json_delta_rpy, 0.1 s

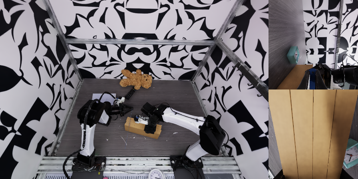R 198 -72 83, 4 16 -99, 96 -28 -1, 65. L 337 42 106, 14 -99 0, -3 0 100, 11. Camera -123 53 885, 64 -4 -77, -2 -100 3

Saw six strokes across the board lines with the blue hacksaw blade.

{"right": {"grip": 0.53}, "left": {"position": {"x": 13.2, "y": -3.6, "z": 0.2}, "rotation": {"roll": -0.2, "pitch": -0.3, "yaw": 0.3}, "grip": 0.00}}
